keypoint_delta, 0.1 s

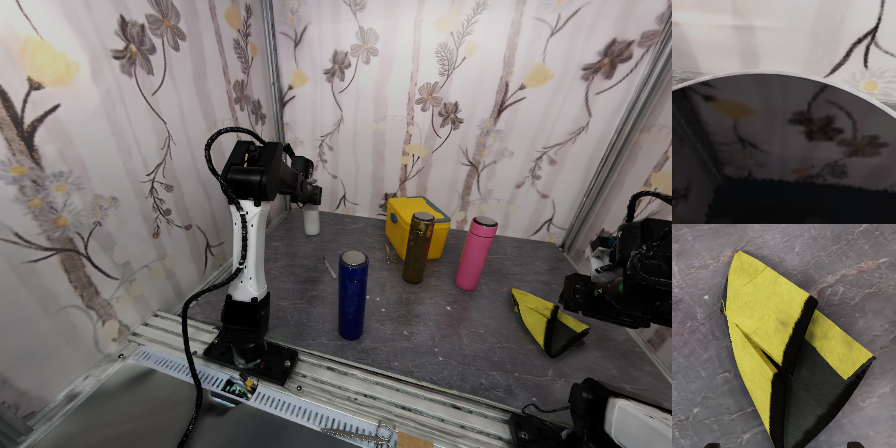R 487 381 368, 28 75 60, 90 0 -43, 50. L -99 381 911, 13 51 85, 99 0 -15, 63. Camera 536, 0 48 88, 100 0 0

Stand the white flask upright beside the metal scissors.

R500500500496500502504500498 L500474500459500506540500494
